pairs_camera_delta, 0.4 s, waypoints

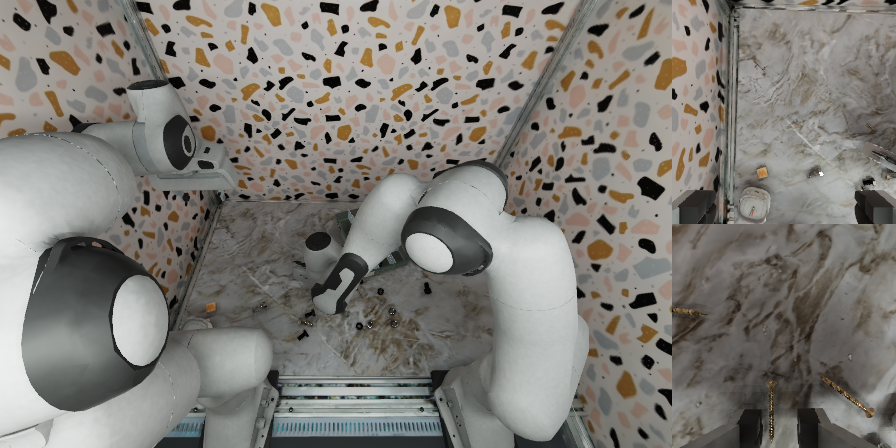R -45 229 948, 1 65 76, 90 33 -29, 20. L -345 -71 723, -1 65 76, 100 -2 3, 78. Camera 894, 1 -65 -76

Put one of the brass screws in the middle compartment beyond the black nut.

R: position x=-5 y=+4 z=+9 rotation rx=+0.5 ry=-1.1 rz=+0.6 grip=+1 | L: position x=+0 y=+0 z=+0 rotation rx=-0.1 ry=+0.1 rz=+0.0
